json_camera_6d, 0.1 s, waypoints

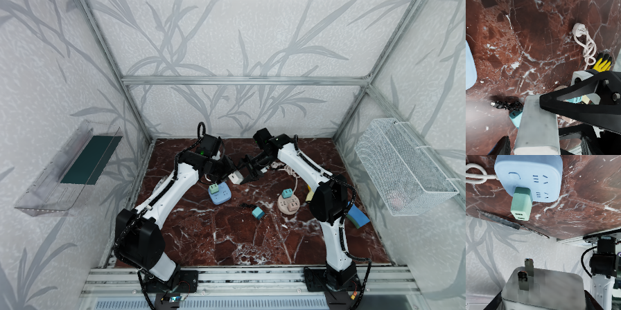R 29 92 805, -74 58 35, 41 79 -45, 55. L -5 75 779, 55 25 80, 72 -63 -29, 54. Camera 864, 1 -63 -78
{"right": {"position": [0.029, 0.092, 0.805], "rotation": [0.541, 0.192, 0.819, 0.407, 0.792, -0.455], "gripper": 0.055}, "left": {"position": [-0.005, 0.075, 0.779], "rotation": [-0.428, -0.734, 0.527, 0.720, -0.630, -0.292], "gripper": 0.054}}

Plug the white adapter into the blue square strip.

{"right": {"position": [0.029, 0.091, 0.806], "rotation": [0.544, 0.178, 0.820, 0.410, 0.796, -0.445], "gripper": 0.039}, "left": {"position": [-0.005, 0.078, 0.784], "rotation": [-0.425, -0.733, 0.531, 0.728, -0.626, -0.280], "gripper": 0.054}}
